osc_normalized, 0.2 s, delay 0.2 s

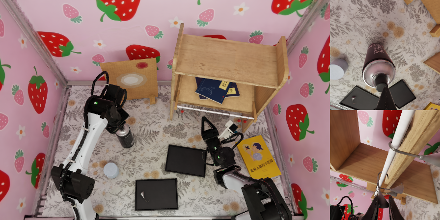R 405 -172 231, 95 29 13, 20 -25 -95, 17. L 395 190 218, 19 -6 -98, 71 -68 18, 0. Camera 0 0 1085, 47 0 -88, -1 -100 0

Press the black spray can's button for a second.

[-0.070, -0.005, -0.010, 0.002, -0.005, -0.010, 0.08, 0.000, 0.000, 0.000, 0.000, 0.000, 0.000, 1.00]
